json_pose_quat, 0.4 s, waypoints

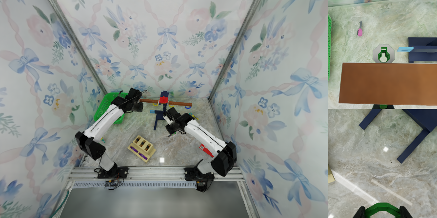R 257 -105 195, 31 21 -93, 57 -82 0, 37. L 395 136 278, 60 -5 -80, -11 -99 -2, 5. Camera -121 -56 898, 63 0 -78, 0 -100 0
{"right": {"position": [0.257, -0.105, 0.195], "rotation": [0.057, -0.936, -0.295, -0.181], "gripper": 0.037}, "left": {"position": [0.395, 0.136, 0.278], "rotation": [0.007, 0.947, -0.054, 0.317], "gripper": 0.005}}

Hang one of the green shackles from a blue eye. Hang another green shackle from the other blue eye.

{"right": {"rotation": [0.057, -0.937, -0.295, -0.181], "gripper": 0.026}, "left": {"position": [0.404, 0.133, 0.273], "rotation": [0.011, 0.947, -0.055, 0.317], "gripper": 0.000}}
